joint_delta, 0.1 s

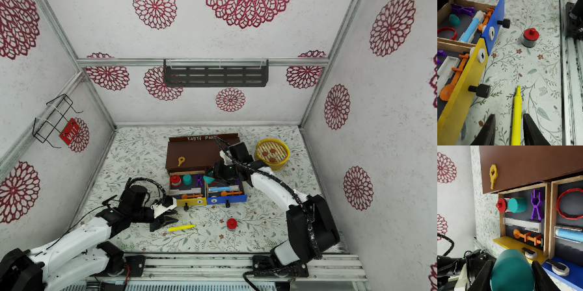R joints 26 86 60 -25 -35 44, 299 -48 174, 23 74 -63, 2 -65 -76, 39. L joints -28 56 19 -12 37 30, 160 100 94, 17 -78 -60, -96 -25 6, 30. Camera -139 -87 894, 64 1 -77, 0 -100 -1

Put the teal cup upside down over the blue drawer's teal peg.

R519538535439639434489 L483510465453454605499
